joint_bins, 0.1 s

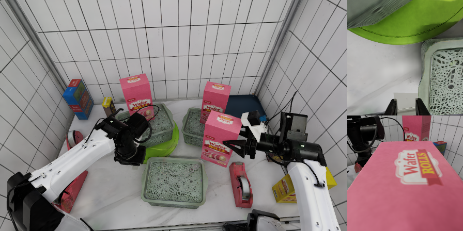R joints -16 57 59 -49 -71 -45, 243 -210 313, 47 85 -24, 87 -49 -3, 61. L joints -37 91 83 -77 -2 -27, 241 130 167, 9 -3 -100, -18 -98 2, 22. Camera -94 -15 818, 66 -2 -75, -6 -100 -2

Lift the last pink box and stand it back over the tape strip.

128 128 128 129 128 129 139 123 132 131 129 128 126 45
